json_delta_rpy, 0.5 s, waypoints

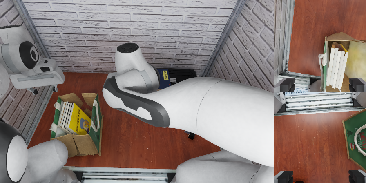R 292 -14 325, 1 0 -100, 6 100 0, 74. L 329 372 335, -19 -6 -98, 19 -98 3, 74. Camera -115 -40 891, 63 -1 -78, 1 -100 3

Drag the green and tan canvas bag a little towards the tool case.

{"right": {"position": {"x": 2.5, "y": 3.1, "z": -0.2}, "rotation": {"roll": -0.1, "pitch": 0.4, "yaw": -0.1}, "grip": 0.97}, "left": {"position": {"x": 0.1, "y": -0.3, "z": 0.1}, "rotation": {"roll": -0.3, "pitch": -0.6, "yaw": 0.2}, "grip": 0.97}}
